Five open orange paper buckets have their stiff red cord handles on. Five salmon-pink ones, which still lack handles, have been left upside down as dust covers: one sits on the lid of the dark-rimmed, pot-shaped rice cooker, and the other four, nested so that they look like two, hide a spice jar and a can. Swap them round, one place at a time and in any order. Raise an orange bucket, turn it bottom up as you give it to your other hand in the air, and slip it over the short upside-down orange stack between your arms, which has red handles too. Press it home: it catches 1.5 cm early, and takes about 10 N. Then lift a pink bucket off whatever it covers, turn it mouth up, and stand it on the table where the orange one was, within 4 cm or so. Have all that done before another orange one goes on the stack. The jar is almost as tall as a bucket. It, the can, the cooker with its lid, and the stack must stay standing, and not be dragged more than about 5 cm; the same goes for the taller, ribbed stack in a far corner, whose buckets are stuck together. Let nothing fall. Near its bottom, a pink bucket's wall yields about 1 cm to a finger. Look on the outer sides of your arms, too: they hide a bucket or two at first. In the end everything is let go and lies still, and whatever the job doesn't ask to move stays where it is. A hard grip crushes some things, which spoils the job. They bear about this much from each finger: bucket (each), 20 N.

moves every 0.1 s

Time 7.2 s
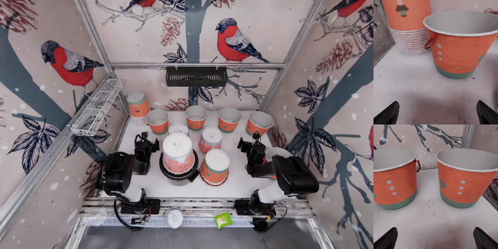C549 R600690381522525594597500478091 L435696383490532594599500511091

R499499500499500500460
R498498499498500499460
R497493497495500498460
R496486496494500498475
R496481493491500497485
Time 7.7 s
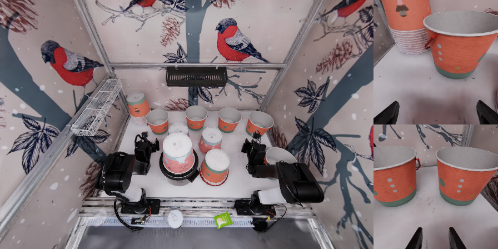C549 R600687379522528593597499478029 L435696383490532594599500511091

R498483490488500496500
R502489483483500495500
R506495478480499495500
R509498472478499495500
R512498467477499496500
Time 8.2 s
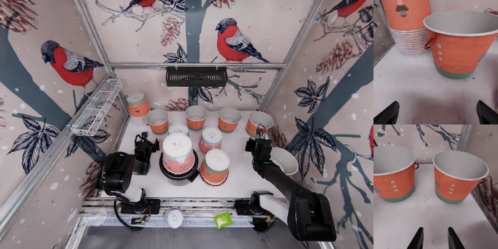C549 R601678373524539589597492478027 L435696383490532594599500511091

R514498461476498497500
R513496457475497497500
R512496451474497498500
R511497446473496498500
R510499443473496499500
